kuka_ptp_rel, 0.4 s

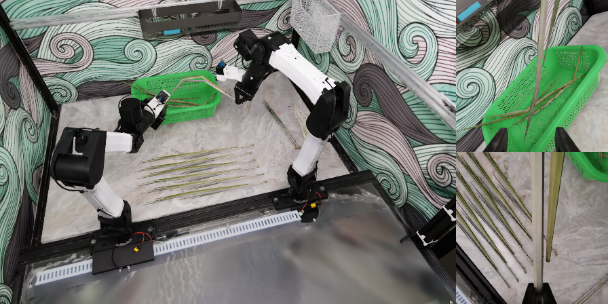R joints 24 84 95 -82 -11 -26, 258 -150 268, 23 31 -92, 79 -61 -1, 6. L joints -22 83 35 37 9 37, 387 110 205, 83 -53 -17, -52 -64 -56, 42. Camera -509 94 929, 63 -17 -75, -26 -97 0

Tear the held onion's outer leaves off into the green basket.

R: PTP_REL {A1 0.22, A2 0.14, A3 0.15, A4 -0.12, A5 -0.07, A6 0.04}
R: GRIP(3.0)
L: PTP_REL {A1 -0.73, A2 0.25, A3 0.25, A4 0.01, A5 -0.74, A6 -0.13}
L: GRIP(42.5)
